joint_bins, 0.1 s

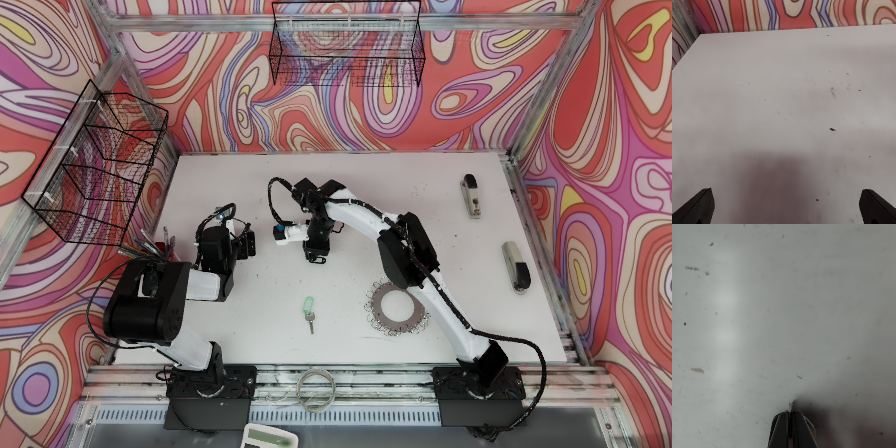R joints 44 149 131 -66 -20 -47, 333 96 21, -18 31 -93, 98 6 -17, 2. L joints -4 89 20 42 -11 1, 373 309 77, 88 13 -45, 10 -99 -10, 89. Camera -184 -1 937, 56 2 -83, 1 -100 -2

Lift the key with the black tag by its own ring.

128 128 128 128 128 128 0 128 128 128 128 128 128 255
